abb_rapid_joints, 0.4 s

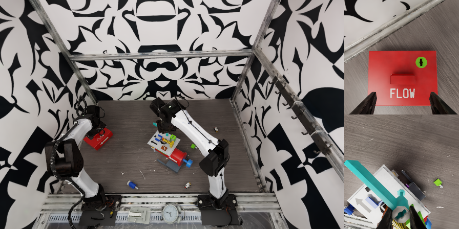R joints 43 110 121 -86 7 26, 308 -45 237, 27 8 -96, 27 -96 -1, 21. L joints 8 101 75 -42 -22 -44, 385 420 108, 27 41 -87, 84 -54 0, 71. Camera -133 -87 921, 62 1 -78, 0 -100 -2
T_ROB_R: MoveAbsJ [43.1,109.6,120.9,-86.2,7.4,26.3], vmax, fine, tool0;
T_ROB_R: g_MoveTo 20.6;
T_ROB_L: MoveAbsJ [7.9,100.6,75.3,-42.3,-21.7,-44.2], vmax, fine, tool0;
T_ROB_L: g_MoveTo 70.8;

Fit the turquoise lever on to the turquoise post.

T_ROB_R: MoveAbsJ [43.1,109.0,119.5,-85.1,7.5,26.0], vmax, fine, tool0;
T_ROB_R: g_MoveTo 0.0;
T_ROB_L: g_MoveTo 71.6;
